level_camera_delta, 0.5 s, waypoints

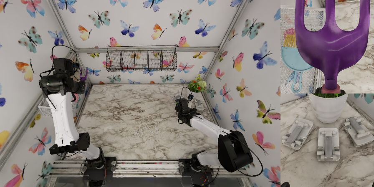R 330 733 490, 45 54 72, 85 -1 -52, 90. L -348 460 438, -29 74 60, 95 29 10, 19. Camera 881, -1 76 65, 100 2 0

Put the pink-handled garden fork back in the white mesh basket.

R500500500500500500501 L423514505489503508481
